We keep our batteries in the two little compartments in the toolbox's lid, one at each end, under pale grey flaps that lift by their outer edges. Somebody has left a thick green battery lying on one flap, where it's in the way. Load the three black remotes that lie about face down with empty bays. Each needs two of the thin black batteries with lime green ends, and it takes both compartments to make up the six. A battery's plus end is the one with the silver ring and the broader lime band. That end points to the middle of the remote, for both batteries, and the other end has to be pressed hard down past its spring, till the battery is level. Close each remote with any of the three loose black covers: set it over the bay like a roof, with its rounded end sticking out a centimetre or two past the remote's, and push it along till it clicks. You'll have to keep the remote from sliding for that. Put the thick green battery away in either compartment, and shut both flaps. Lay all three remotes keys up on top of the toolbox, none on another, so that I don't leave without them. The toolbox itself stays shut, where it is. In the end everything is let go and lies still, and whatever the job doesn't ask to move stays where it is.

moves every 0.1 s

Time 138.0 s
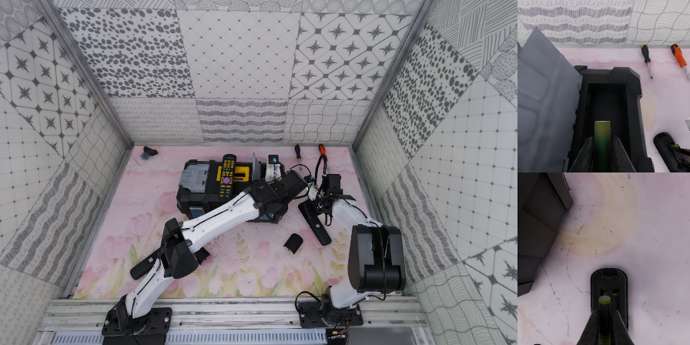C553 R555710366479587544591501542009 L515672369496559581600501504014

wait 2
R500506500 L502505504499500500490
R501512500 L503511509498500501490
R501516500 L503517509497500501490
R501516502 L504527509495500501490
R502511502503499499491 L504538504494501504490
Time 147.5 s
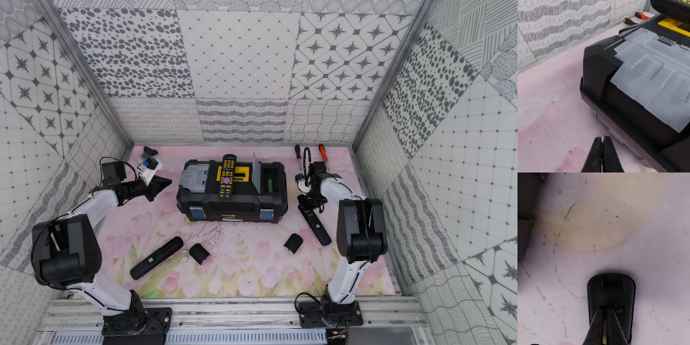C553 R554716368490598517590502543002 L421689377567547557567495426000

R502469499 L509496500510518495500
R502476498 L507493499508514496500
R502484497 L508491497507512495500
R502489497 L510489497507511495500
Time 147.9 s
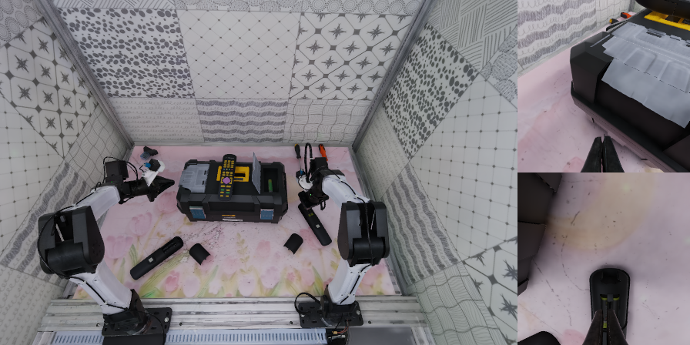C553 R554712368490598517590502543002 L422691378573544551558497419000

R502490498 L512489497506510495500
R502490499 L513490498505510495500
R503489500503501500500 L513490498505510496500
R502490501 L514490498505510495500
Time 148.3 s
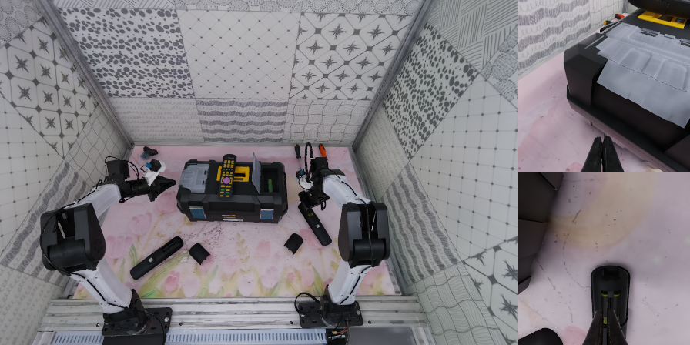C553 R554710368490598518590501543002 L424691378576543549554499416000

R501494500 L513490497504508495500
L510490497504507495500
R501502499 L507489497504506496500
R501502499 L506489498503505496500
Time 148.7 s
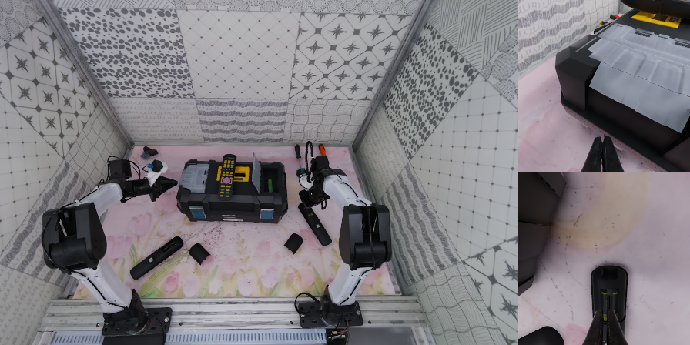C553 R554709368490598520590501543002 L425692378577543547552499415000

R501502499 L506489498503505495500
R501502499 L506489498503504495500
R501502499 L505491498503504496500
R501502499 L504493498502503497500
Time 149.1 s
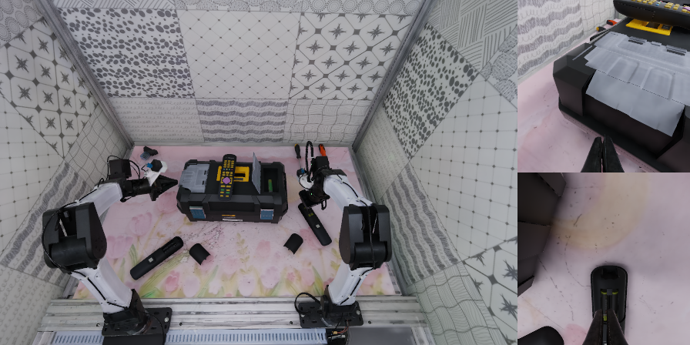C553 R554709368490598520590501543002 L426690378580539545550499413000

R501502499 L502495499
R500502499 L501498500
hold
hold
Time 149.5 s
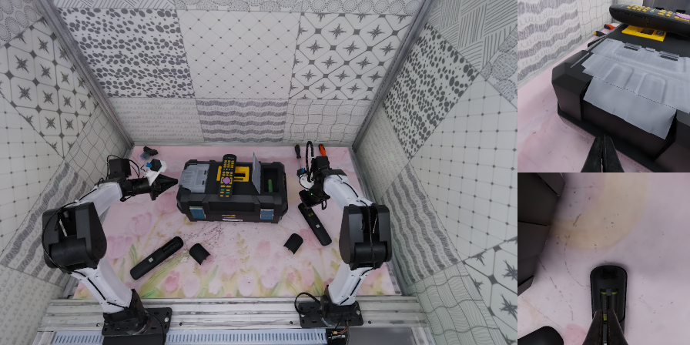C553 R554709368490598520591501543002 L426688378581538545548500412000

hold
R499486500501503502540 L505499499
R497471501503507505540 L511496497501498501500
R497469501503507505524 L511496497
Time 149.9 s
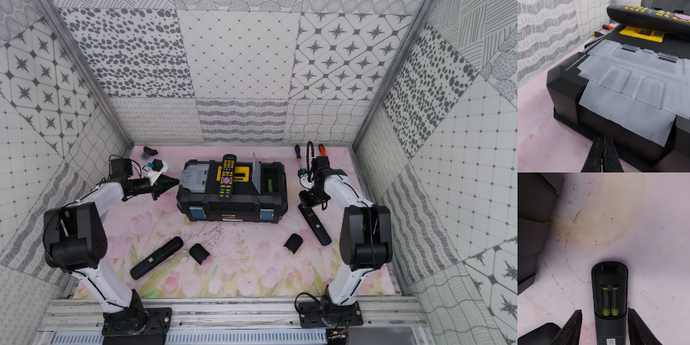C553 R554707367490598519592502539042 L429689377582537543547499412000

R493458505506509508505 L508496498501497501500
R488453506507510510500 L502493501502496502500
R485451505506511511500 L500492501502496502500
R483449506506511511500 L500491500502497502500
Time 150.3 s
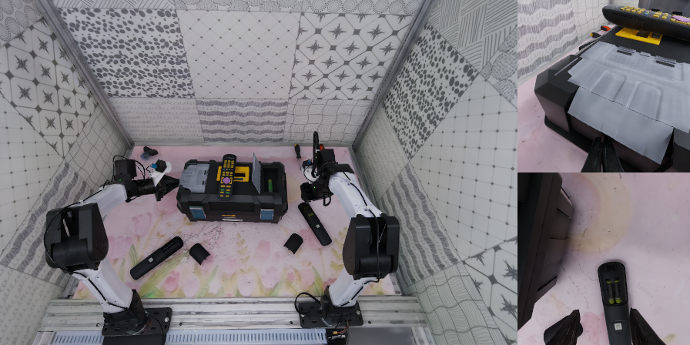C553 R553694368486595527595506530045 L431689377582537543547499412000

R481449505506511511500 L499489499501497502500
R479451504505510511500 L498487499501497503500
R475452503504508510500 L497482499501497503500
R473451503504507509500 L497478500502497503500
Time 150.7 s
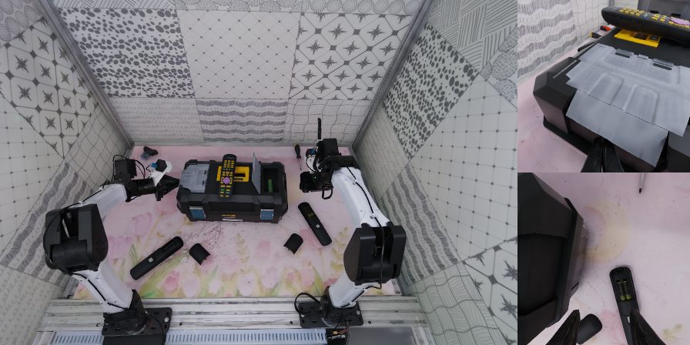C553 R548681370481592534597512520045 L431688377582537543547498412000

R472452503504506508500 L496474501502497502500
R467448502503505507500 L498468500501494505500
R463443503503505505500 L500462499499491506500
R458443503503505504500 L506455498498488509500
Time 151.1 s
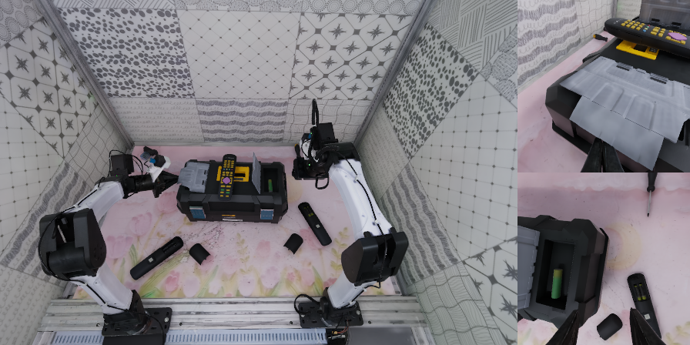C553 R538661372477588542597518517045 L431681377579540546550499414000

R456453503500505502500 L511451498496486510500
R459472499497507500500 L515459498495485510500
R461483498497508499500 L514469499493484509500
R465490497497508498500 L511479499492483508500
